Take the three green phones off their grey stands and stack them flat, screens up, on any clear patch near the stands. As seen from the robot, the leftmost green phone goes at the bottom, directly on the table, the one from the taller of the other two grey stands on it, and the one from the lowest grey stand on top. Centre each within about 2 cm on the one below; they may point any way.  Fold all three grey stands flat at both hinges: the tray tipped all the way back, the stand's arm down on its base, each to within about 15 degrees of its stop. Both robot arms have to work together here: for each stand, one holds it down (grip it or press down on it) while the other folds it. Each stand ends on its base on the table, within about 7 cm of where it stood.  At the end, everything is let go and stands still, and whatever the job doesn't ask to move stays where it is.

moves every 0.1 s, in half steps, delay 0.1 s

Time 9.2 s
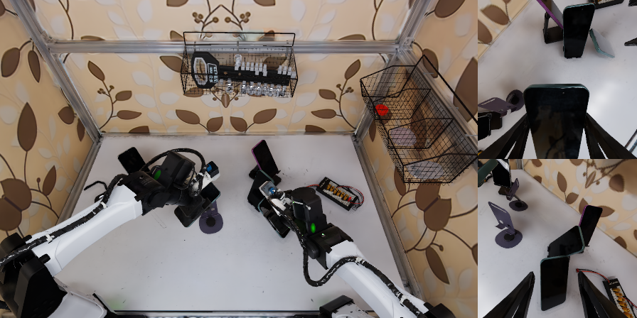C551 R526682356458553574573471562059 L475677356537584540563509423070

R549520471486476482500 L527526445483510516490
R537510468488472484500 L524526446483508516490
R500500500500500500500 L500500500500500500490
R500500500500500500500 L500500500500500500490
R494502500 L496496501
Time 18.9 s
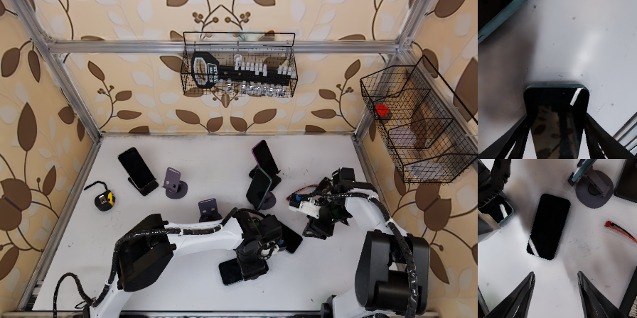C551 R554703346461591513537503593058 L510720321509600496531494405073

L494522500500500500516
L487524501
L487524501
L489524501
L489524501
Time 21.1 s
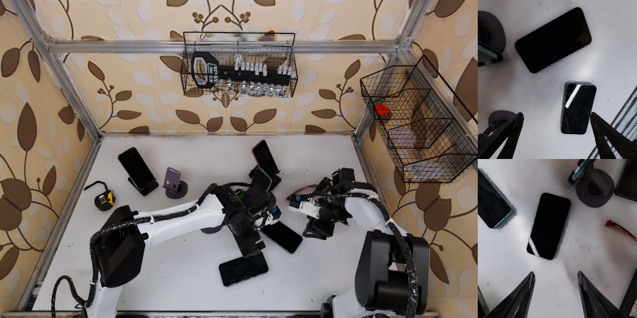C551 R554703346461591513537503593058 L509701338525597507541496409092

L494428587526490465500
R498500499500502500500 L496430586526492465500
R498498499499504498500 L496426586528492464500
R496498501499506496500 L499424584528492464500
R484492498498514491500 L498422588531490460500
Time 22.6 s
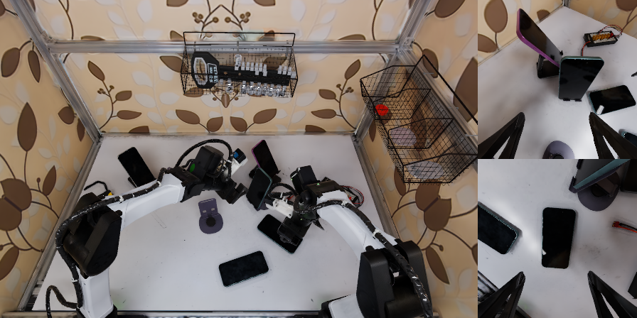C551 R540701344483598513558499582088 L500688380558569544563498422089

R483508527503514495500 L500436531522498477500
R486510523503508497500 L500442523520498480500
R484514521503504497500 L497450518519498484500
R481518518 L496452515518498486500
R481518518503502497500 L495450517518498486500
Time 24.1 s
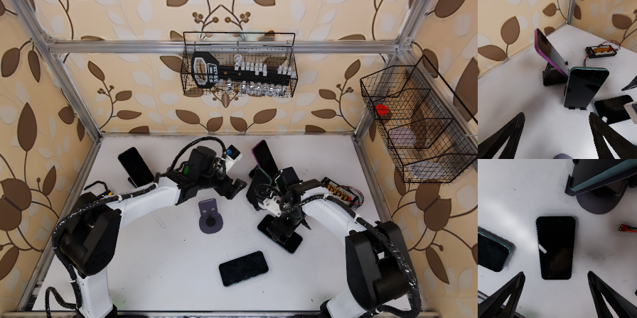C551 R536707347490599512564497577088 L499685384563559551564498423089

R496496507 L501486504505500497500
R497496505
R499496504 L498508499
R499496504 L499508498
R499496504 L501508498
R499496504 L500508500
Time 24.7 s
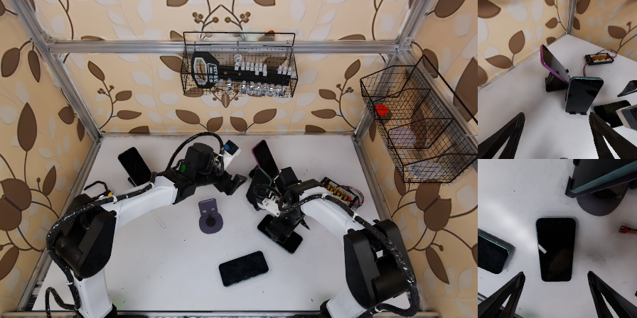C551 R536707348490599513564496577088 L499681385565554553564499423089

L500508500
L500506500
L500506500
L500506500
L500506500
L500506500
L500506500
L500506500
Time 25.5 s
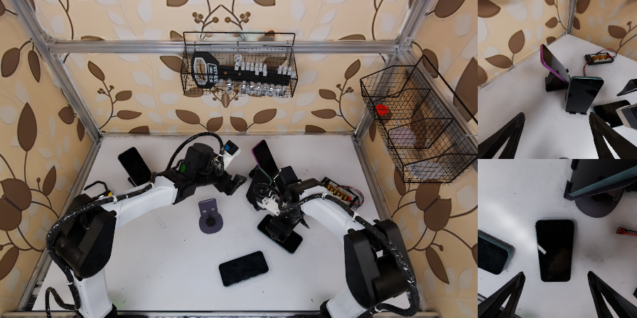C551 R535707348490599513564496577088 L499681385565555553564499423089

L500504500
hold
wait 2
R495510505499498502505
R490520514499498502505
R488538515
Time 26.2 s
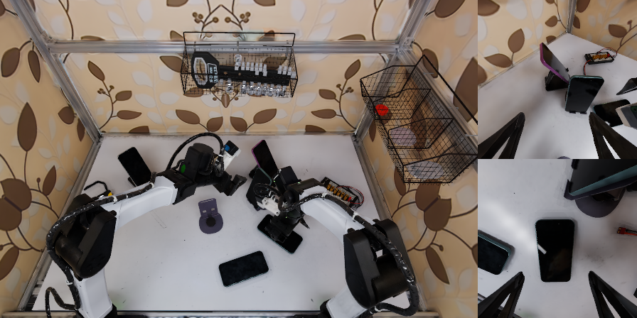C551 R535707348490599512564497577091 L499681385564555553564498423089

R485544517
R486540513
R491542502
R494540492
R497536489
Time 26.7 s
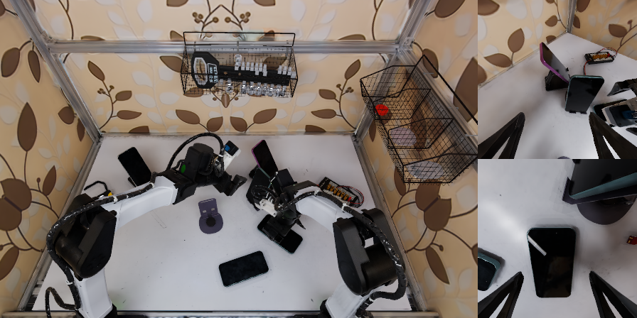C551 R534714351490599513563497577092 L499681385564555553564498423089

R496528491
R496526491
R496526491
R499528489
R499526487
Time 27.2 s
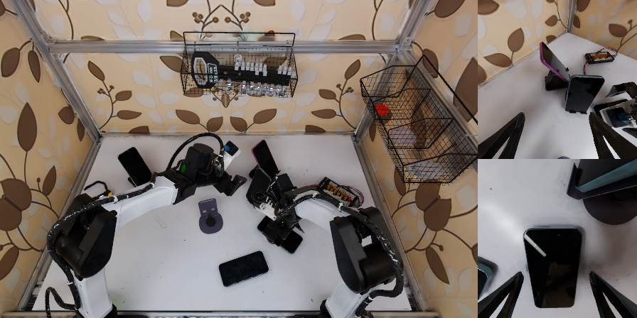C551 R534718350490599513563496577092 L499681385564555553564498423089

R499522487
R499516487
R499514489
R499512489
R499512489
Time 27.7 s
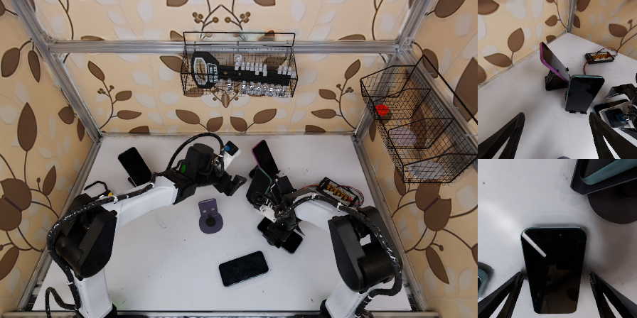C551 R534720350489598514563496577092 L499681385564555553564498423089

R499512487
R499510487
R499510487
R499510489
R499510489
R499510489
R499510489
R499510489
R499510489
R499510489
R499510489
R499510489498498499466
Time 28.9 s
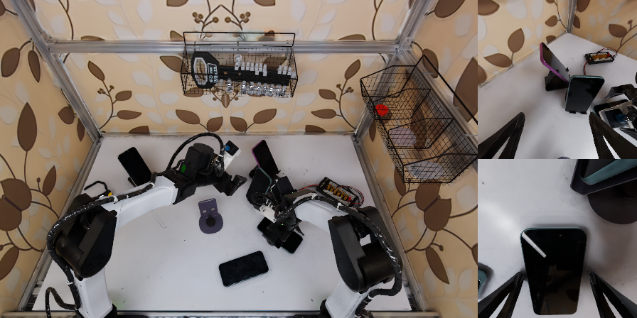C551 R534720350489598514563496577092 L499681385564555553564498423089

R499510489498498499466
R504508493499500498482
R507508496499500498488
R505508495499500498488
R505506495499500498488
R507506496
R507508496
R507508496
R507506496
R507508496
R507508496
R507506496
R507506496
R507508496
R507508496
R507506496
R507506496
R507508496
R508502492
R512498487
R515484481
R517470475
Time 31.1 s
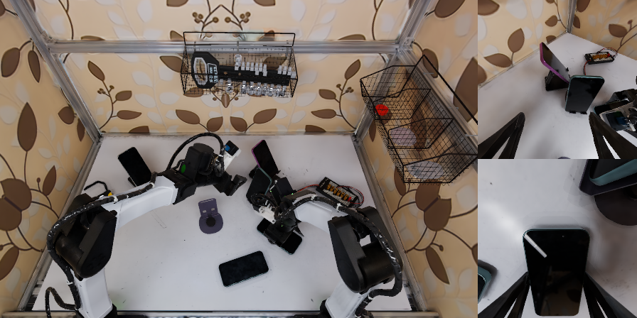C551 R533720348488598513563497578071 L499681385564555553564498423089

R519446476
R516424479501498498490
R498422485502486501490
R480426491504476501490
R459444481504462501490
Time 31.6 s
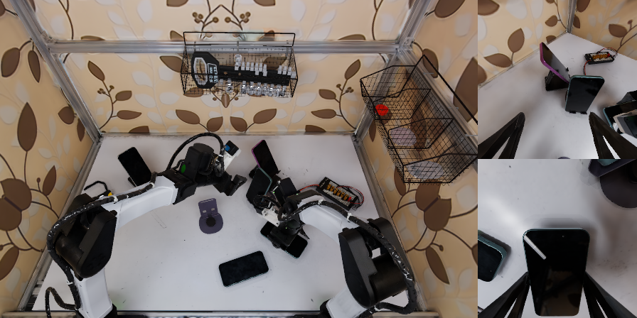C551 R535714343490599510561498579071 L499681385564555553564498423089

R449458466503452503490
R447464457503446503490
R447466457503446505490
R448470454501446504490
R448474452500446506490
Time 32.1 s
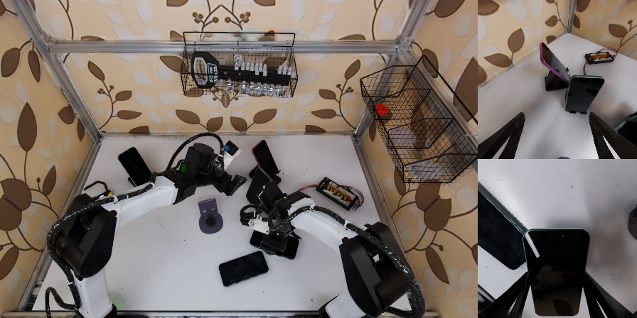C551 R526711336489599506534498594071 L499681385564555553564498423089

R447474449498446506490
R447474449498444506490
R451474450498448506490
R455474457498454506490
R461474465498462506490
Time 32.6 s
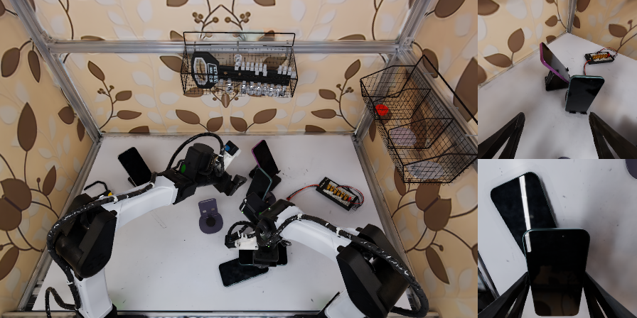C551 R517711326488599501500499600070 L499681385564555553564498423089

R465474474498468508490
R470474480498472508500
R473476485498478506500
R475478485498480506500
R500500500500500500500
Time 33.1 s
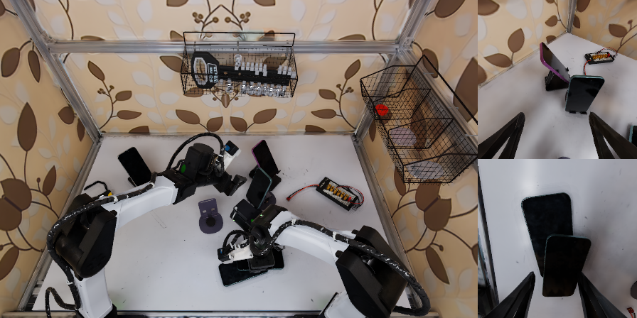C551 R512710322487599499482499598058 L499681385564555553564498423089

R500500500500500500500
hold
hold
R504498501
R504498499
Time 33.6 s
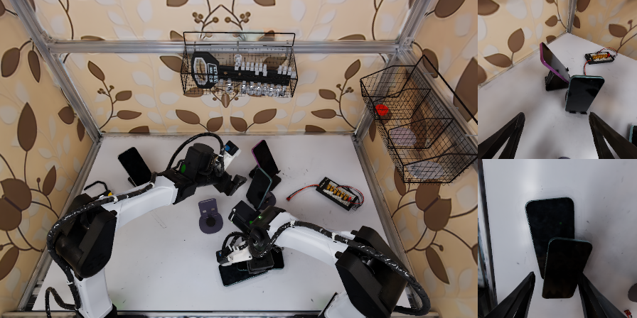C551 R511711321486599499479498598058 L499681385564555553564498423089

R504498499
R514498502498494499500
R526498503498488499500
R546498512498472499505
R565498519496458499505
R572494525495446503505
R573492523495438505500
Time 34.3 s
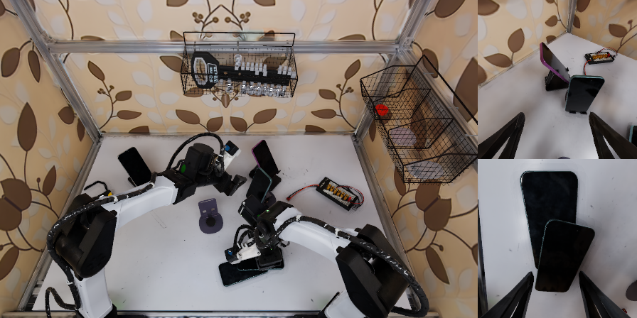C551 R519712325488599497470499595063 L499681385564555553564498423089

R568494524495434505500
R560494522493434504500
R540494514493446504500
R520500518495456505500
R510506517497464505500
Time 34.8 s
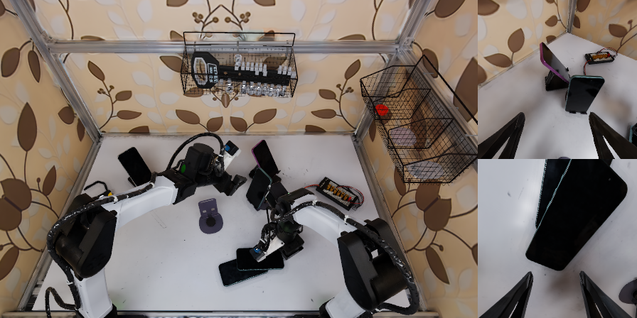C551 R532712331490599491443502582064 L499681385564555553564498423089

R508510518497474505500
R503512513497482505500
R497510510500488506500
R492510506500492506500
R493512502500496506500
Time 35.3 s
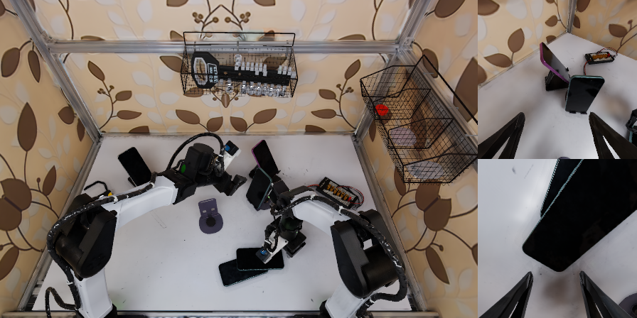C551 R534716333491599488433503574064 L499681385564555553564498423089

R497516495
R501518488
R501514488
R501508490
R498504491
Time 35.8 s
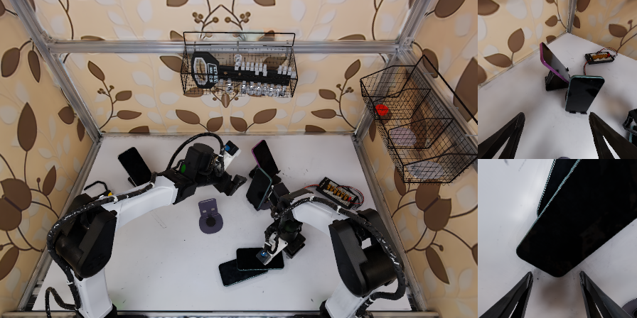C551 R534718333491599489432501573064 L499681385564555553564498423089

R498502491
R498502491
R498500491
R498500491
R500500492
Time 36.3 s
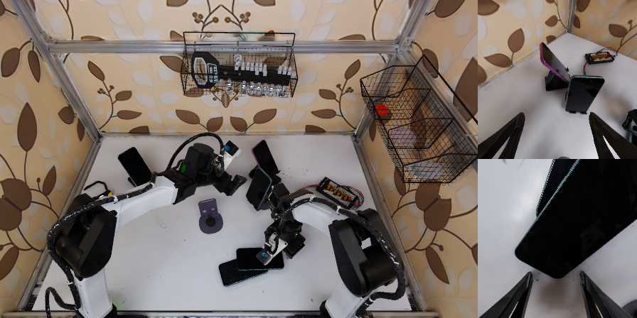C551 R534719333490599489432501573064 L499681385564555553564498423089

R502500492
R502500494
R502500494
R502500494
R501500496
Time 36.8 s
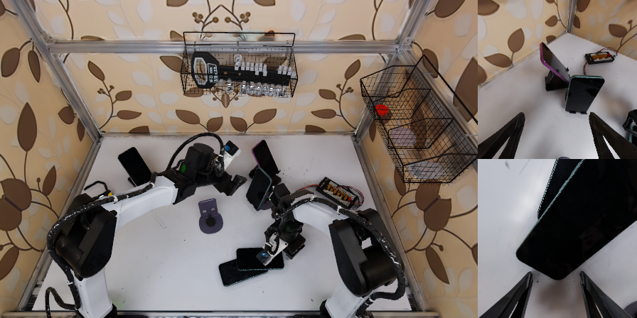C551 R534719333488599488432501573064 L499681385564555553564498423089

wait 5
R498500499
R497500497
R492502492
R489502487
R481502485502498501500
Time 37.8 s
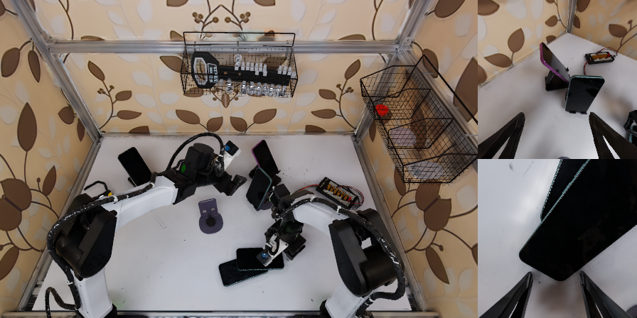C551 R534719332489599487432502573064 L499681385564555553564498423089

R474498487502496501500
R469496494504492501500
R466496497504488501500
R465496501506486502500
R462496503506486502500
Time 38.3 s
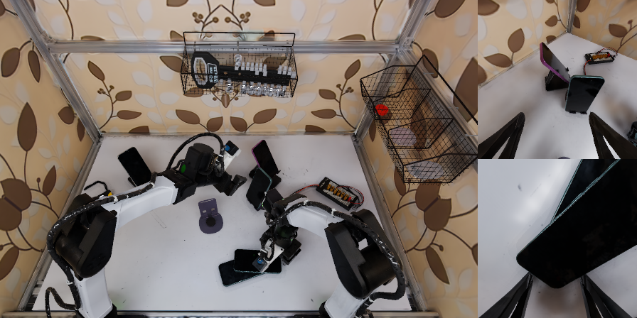C551 R530720328491598485428503569064 L499681385564555553564498423089

R461494508505486503500
R460494510505484503500
R460494510505484503500
R463494507503484503500
R467494506503486503500
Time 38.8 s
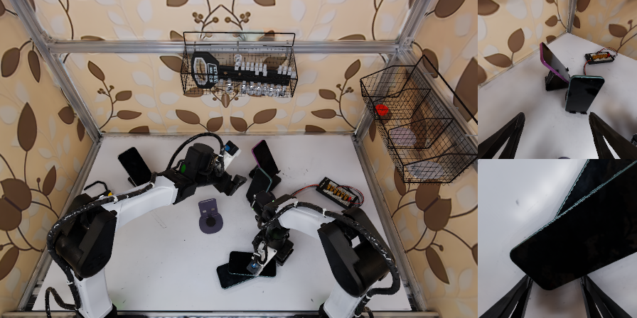C551 R524720327492598485422503562064 L499681385564555553564498423089

R471494507503488503500
R472494505503488503500
R472494505503488503500
R476494506503490503500
R478494507503492503500
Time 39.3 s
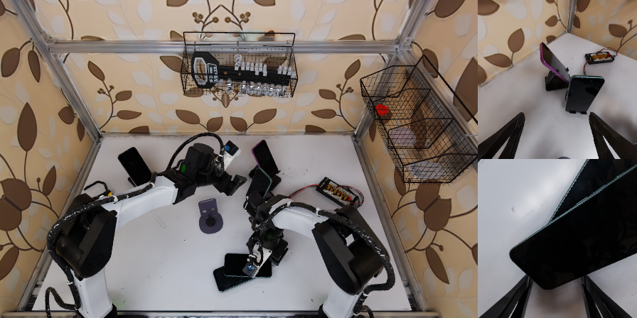C551 R521720327493599484418503557064 L499681385564555553564498423089

R480494505503492503500
R482494506503494503500
R484492506503494503500
R485494509
R485494509
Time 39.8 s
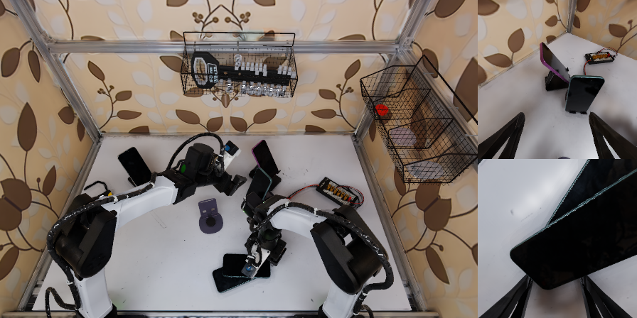C551 R520720326493599484417503555064 L499681385564555553564498423089

R485494509
R486494507
R488494507
R495496505
R497498503
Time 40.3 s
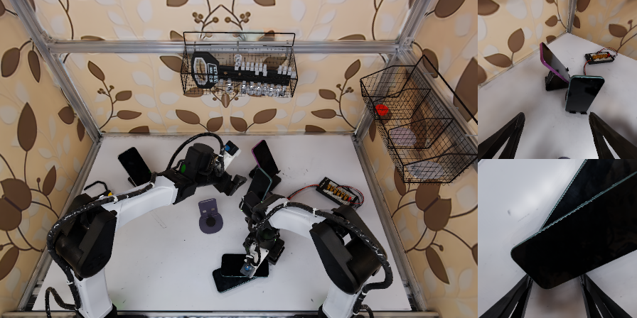C551 R518719327493599485416502554064 L499681385564555553564498423089

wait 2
R496500499500502500500
R492498498
R487498495500506500500
R482498489500510500500
R483500487500514500500
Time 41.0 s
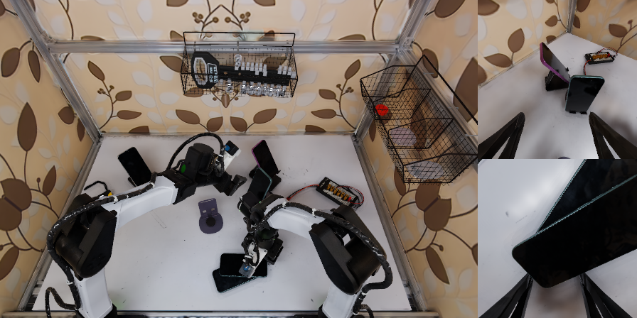C551 R517719327492599486415501553064 L499681385564555553564498423089

R483500487500514500500
R486500492500512500500
R486500492500512500500
R483500494500510500500
R485500494502508501500
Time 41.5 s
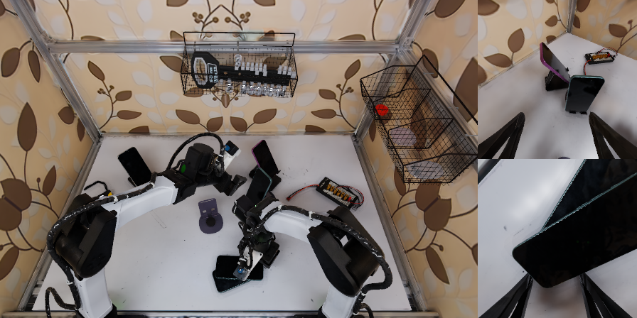C551 R514719324493599485418502557065 L499681385564555553564498423089

R488500497501506502500
R492502500501506502500
R493500502501506502500
R493500502
R493502502
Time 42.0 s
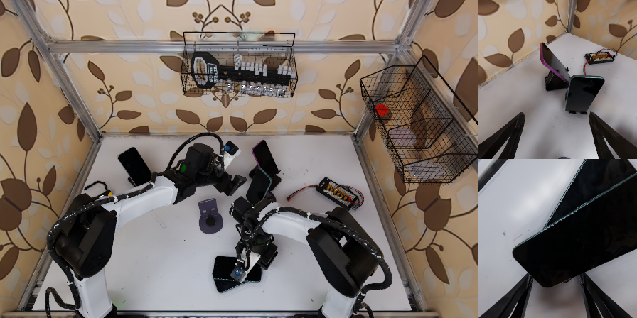C551 R513719324493599486418502558065 L499681385564555553564498423089

R495502503
R493502502
R496500501
R496500501
hold
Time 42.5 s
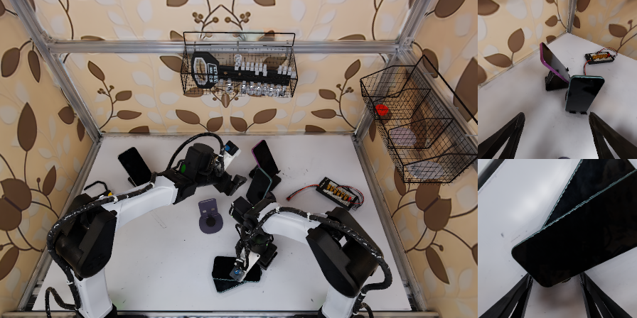C551 R512719324492599486419502559065 L499681385564555553564498423089

hold
hold
hold
R503500497
R503500497
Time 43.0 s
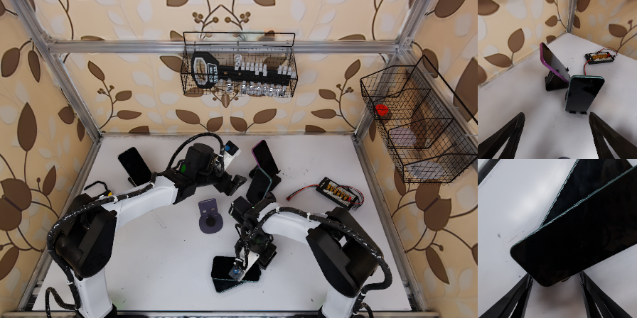C551 R512719324491599487420501559065 L499681385564555553564498423089

R506500500
R510500503
R515490506
R520482509
R524460510
R529438516
R531428525498508499500
R534430529496516501500
R550450530489528501500 L499498502
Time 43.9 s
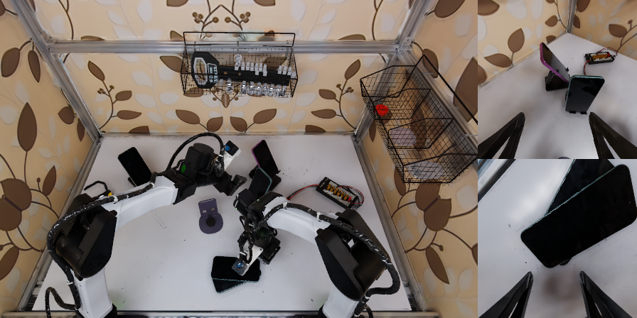C551 R514712327489599487421500562065 L499681385564555553564498423089

R560468524483538502500 L501496502
R564476523483544504500 L517482505503500495500
R562476524482546506500 L531468506506500491500
R560476524484548506500 L554478491513500483504
R558474525484550506500 L571496475517500475500
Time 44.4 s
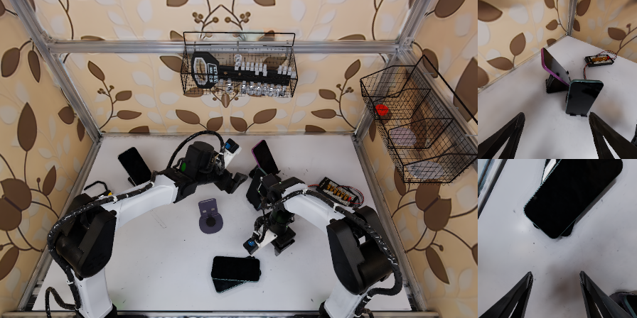C551 R526709333482597481440505580065 L500678386565553555564499424089

R552478522484544506500 L570530454514500477500
R546478520484540506500 L555556446509496482500
R540482514484536504500 L539556454506494483500
R545486516482538506500 L524534471506492485500
R551490517480544505500 L514516485505492487500
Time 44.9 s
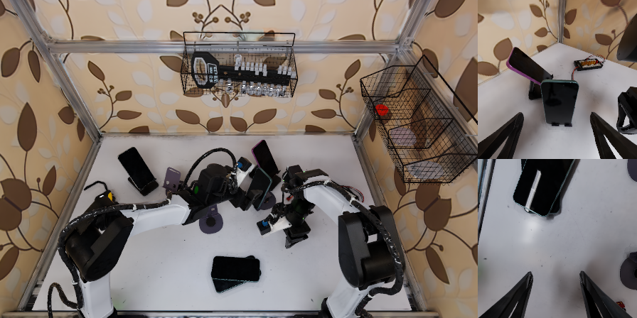C551 R534706338473595482463507592065 L511685376570544556562499422092

R559490521478548507500 L505500497505494489500
R559488521478550507500 L500500500502494492500
R557488521477550509500 L499508498
R553488518477548509500 L499514496
R539490510480536505500 L500516494
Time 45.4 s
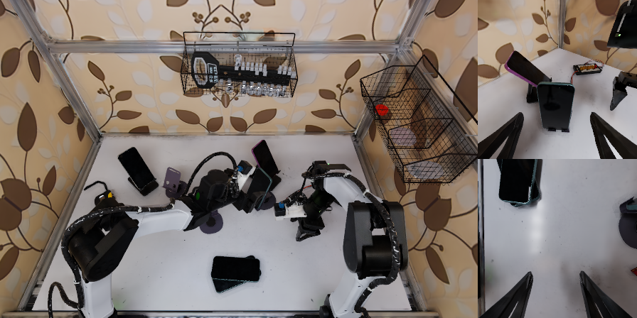C551 R545705344464592483492515599065 L513685375571538559564499423092

R531490508482530506500 L498518493
R526490505484526506500 L500516494
R527490507484524506500 L502512494
R528492505484522504500 L501504496
R522492504486518505500
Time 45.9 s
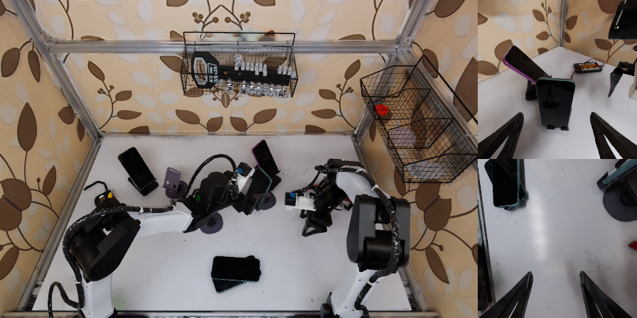C551 R552705348457589485512522597065 L513687375571539559565497424092

R518494501487516503500
R518494501489516503500
R520494501489516503500
R520496501489514503500
R515496500489510503500
